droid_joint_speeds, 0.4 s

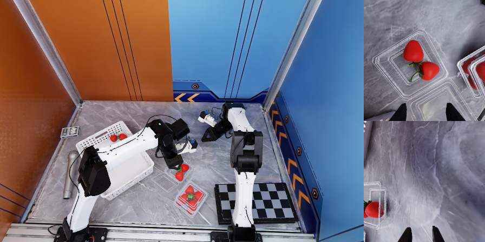R joints 1 134 113 -73 -40 -47, 438 -196 80, -6 63 -77, 72 -51 -47, 23. L joints -49 125 117 -74 9 14, 276 -59 121, -3 -20 -98, -90 -42 11, 44. Camera -141 -108 920, 64 3 -77, 3 -100 -1

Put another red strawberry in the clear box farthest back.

[0.00, 0.00, 0.00, 0.00, 0.00, 0.00, 0.77, 0.19, -0.25, -0.36, 0.18, -0.14, 0.00, 0.54]
